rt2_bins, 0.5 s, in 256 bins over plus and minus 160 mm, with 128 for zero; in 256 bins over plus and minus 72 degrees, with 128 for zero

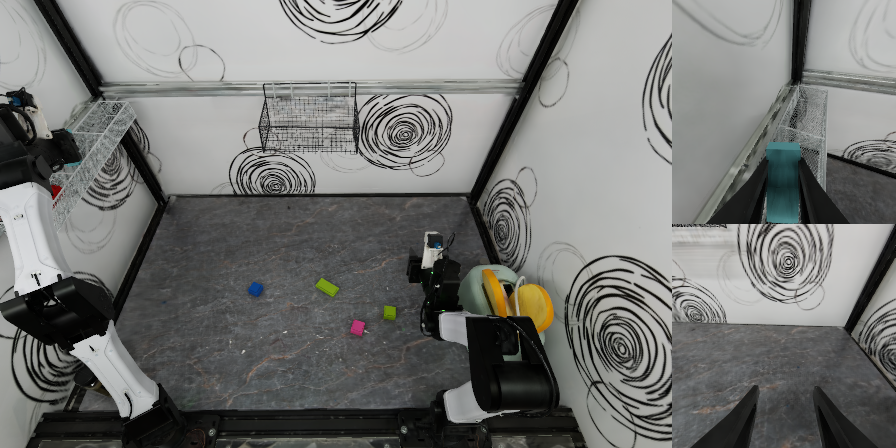R 403 -303 137, 97 1 -25, 1 -100 0, 56. L 518 558 425, 90 28 -33, 29 -96 -1, 31. Camera -119 -55 881, 64 -1 -77, -1 -100 1

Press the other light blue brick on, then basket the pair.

0 128 128 128 128 128 128 100 127 130 127 128 128 128 255
